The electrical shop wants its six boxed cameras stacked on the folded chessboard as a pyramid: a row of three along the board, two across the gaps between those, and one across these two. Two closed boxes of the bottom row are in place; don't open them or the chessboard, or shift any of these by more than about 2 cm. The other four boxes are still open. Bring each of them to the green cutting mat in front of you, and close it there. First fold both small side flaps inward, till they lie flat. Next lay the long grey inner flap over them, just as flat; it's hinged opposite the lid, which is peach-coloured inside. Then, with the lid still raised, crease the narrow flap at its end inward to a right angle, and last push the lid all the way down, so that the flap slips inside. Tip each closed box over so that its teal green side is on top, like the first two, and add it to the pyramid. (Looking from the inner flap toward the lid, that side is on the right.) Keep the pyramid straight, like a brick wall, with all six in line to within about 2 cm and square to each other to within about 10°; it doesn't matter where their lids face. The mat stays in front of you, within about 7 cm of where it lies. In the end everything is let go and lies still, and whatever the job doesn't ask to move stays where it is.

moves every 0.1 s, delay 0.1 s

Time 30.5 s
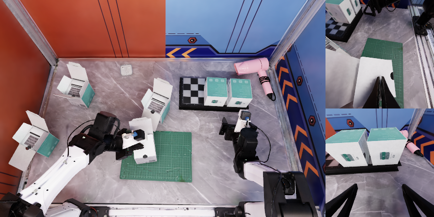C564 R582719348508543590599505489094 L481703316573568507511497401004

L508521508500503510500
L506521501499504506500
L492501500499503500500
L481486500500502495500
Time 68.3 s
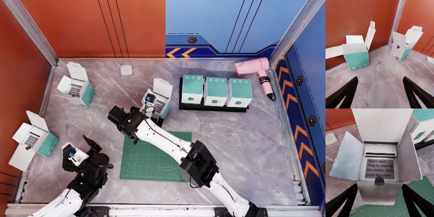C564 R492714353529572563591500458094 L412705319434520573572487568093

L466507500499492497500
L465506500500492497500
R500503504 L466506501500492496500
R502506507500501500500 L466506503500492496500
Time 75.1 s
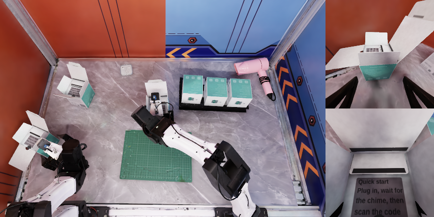C564 R500714356501571570599492507081 L388712321419530551551493586093

R485471491504466506500
R483470491505466507500
R482471489505466508500
R482472488505465508500
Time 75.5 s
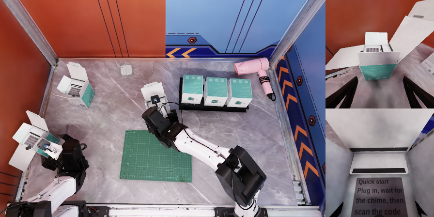C564 R502713353485573567594490532081 L388712321419530551551493586093

R481472487505465508500
R480472486506465508500
R479472484506464509500
R479473483506464509500
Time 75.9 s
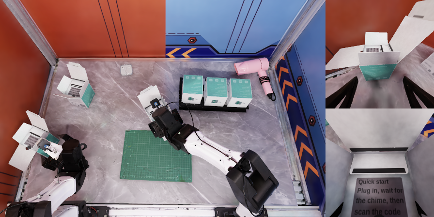C564 R502712350470574560583489555081 L388712321419530551551493586093

R479473482506464510500
R479473481506464510500
R481475478505463510500
R482477476504463509500
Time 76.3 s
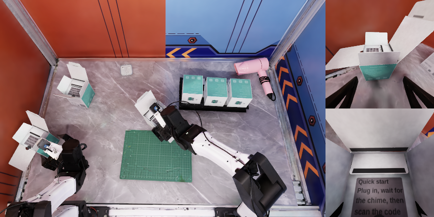C564 R502713346456575550567490574081 L388712321419530551551493586093

R483477475504463509500
R484477473504463509500
R485478472503462509500
R486478472503462510500
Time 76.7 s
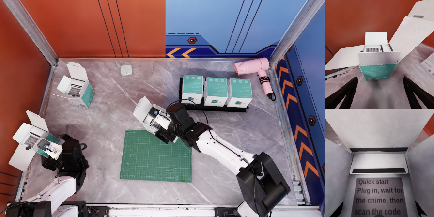C564 R501712344445575537546489588081 L388712321419530551551493586093

R488478472502462510500
R488477472502462510500
R488475472502462511500
R489476471502462511500
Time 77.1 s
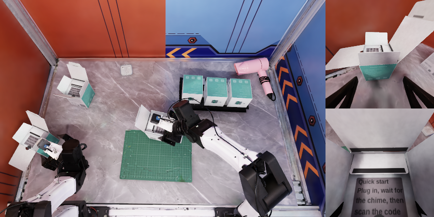C564 R502712340439576522521489597081 L388712321419530551551493586093

R491480470500463511500
R494484468498463510500
R495487468497463510500
R497486467496464511500
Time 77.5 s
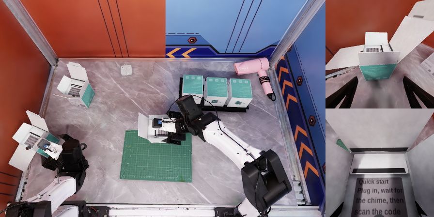C564 R502710336436577506494487599081 L388712321419530551551493586093

R498485466496464511500
R499484465495465512500
R496483470495468512500
R494483474494471513500
